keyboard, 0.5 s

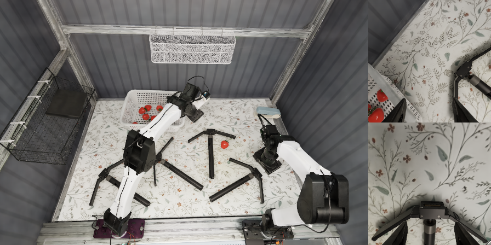R 390 827 375, 15 99 7, 48 -1 -88, 58. L 77 750 634, 37 78 50, 63 18 -76, 58. Camera 912, 2 80 60, 100 -2 0

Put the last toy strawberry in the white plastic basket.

L> d94 f56 s76 k7 e5 j1
